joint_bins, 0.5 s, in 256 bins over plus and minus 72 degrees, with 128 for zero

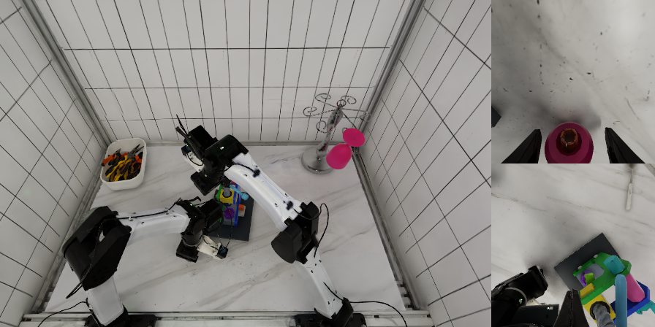R joints 45 129 144 -81 0 0, 353 60 235, 29 30 -91, 71 -70 0, 0. L joints -44 105 63 -53 -8 63, 227 120 25, 3 15 -99, -96 29 2, 60. Camera -126 -65 893, 65 0 -76, 0 -100 -1

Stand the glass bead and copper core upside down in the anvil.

128 128 128 128 128 128 0 128 128 128 128 128 128 163
